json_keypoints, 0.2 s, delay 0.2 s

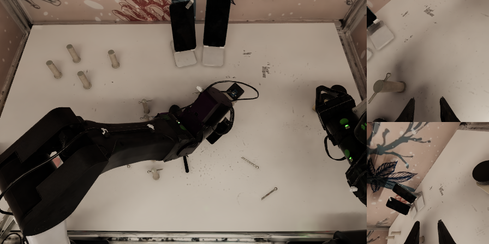R 338 -286 183, 94 5 -32, -24 -55 -80, 25. L 348 -55 68, 62 -39 -68, -68 -70 -22, 32. Camera 9 30 700, 44 1 -90, 1 -100 -1
{"right": {"points": [224.6, -292.3, 222.1, 343.4, -273.9, 201.1, 332.6, -298.4, 165.4]}, "left": {"points": [273.9, -7.3, 149.3, 330.5, -72.9, 62.2, 366.4, -36.4, 73.8]}}

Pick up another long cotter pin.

{"right": {"points": [228.5, -292.6, 228.2, 347.6, -273.7, 209.6, 337.3, -298.5, 173.2]}, "left": {"points": [247.5, -59.8, 173.5, 248.1, -102.4, 58.2, 299.9, -103.6, 71.3]}}
